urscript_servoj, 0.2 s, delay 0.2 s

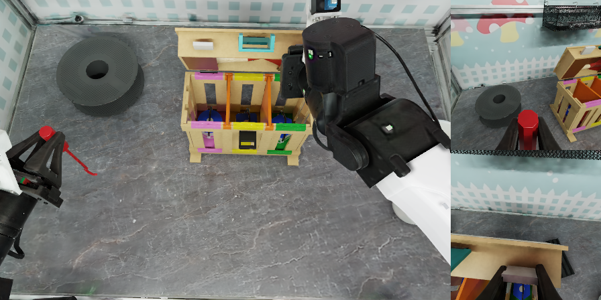R joints 32 94 90 -29 23 12, 446 -114 299, 86 6 -51, 9 -100 3, 32. L joints 5 35 32 -5 20 3, 286 274 286, 96 -25 -13, -25 -97 0, 18. Camera 122 1 729, 33 2 -94, 3 -100 -1
servoj([0.5529, 1.6461, 1.5756, -0.5095, 0.4004, 0.2051]) # right
rq_move(162) # right
servoj([0.0949, 0.6031, 0.5634, -0.0957, 0.3458, 0.0555]) # left
rq_move(204) # left

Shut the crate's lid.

servoj([0.6592, 1.4201, 1.0983, -0.1367, 0.5204, 0.2193]) # right
rq_move(172) # right
rq_move(255) # left
